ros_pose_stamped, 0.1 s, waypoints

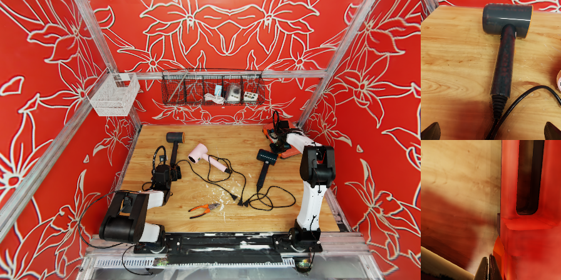R 475 -332 48, 29 -14 -95, 25 -94 21, 0. L 349 303 73, 86 12 -49, 14 -99 0, 96. Camera -137 68 877, 65 0 -76, -1 -100 -1
right_pose: {position: {x: 0.4751, y: -0.3316, z: 0.0480}, orientation: {x: 0.977, y: 0.141, z: 0.135, w: 0.090}}
right_gripper: {position: 0.0000}
left_pose: {position: {x: 0.3488, y: 0.3026, z: 0.0732}, orientation: {x: -0.861, y: -0.060, z: -0.503, w: 0.036}}
left_gripper: {position: 0.0962}

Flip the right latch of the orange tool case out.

right_pose: {position: {x: 0.4708, y: -0.3309, z: 0.0464}, orientation: {x: 0.978, y: 0.143, z: 0.126, w: 0.084}}
left_pose: {position: {x: 0.3488, y: 0.3026, z: 0.0732}, orientation: {x: -0.861, y: -0.061, z: -0.503, w: 0.036}}
